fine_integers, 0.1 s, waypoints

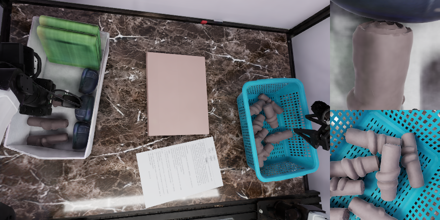R 320 -398 161, 35 28 -90, 66 -75 2, 66. L 404 425 34, 3 -2 -100, -99 11 -4, 43. Camera 289 202 702, 13 -22 -97, -2 -98 22
32045,-39826,16121,-27407,-10401,-6525,6582,40448,42526,3437,-20858,23291,-559,4342

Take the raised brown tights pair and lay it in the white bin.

31518,-41119,15654,-27579,-10040,-5831,6642,39024,43211,3084,-20700,23565,127,0
